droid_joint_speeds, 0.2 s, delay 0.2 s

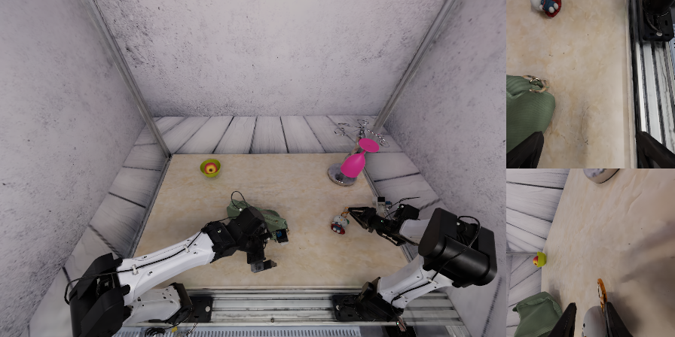R joints -36 101 37 1 -59 14, 335 -370 59, 71 55 -45, -15 -50 -85, 26. L joints -52 75 47 -26 22 26, 152 2 140, 4 -66 -75, -100 -6 0, 86. Camera -60 59 803, 66 0 -75, -1 -100 -1

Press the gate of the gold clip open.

[-0.19, -0.12, 0.09, -0.52, -0.08, -0.35, 0.69, 0.00, 0.00, 0.00, 0.00, 0.00, 0.00, 0.00]
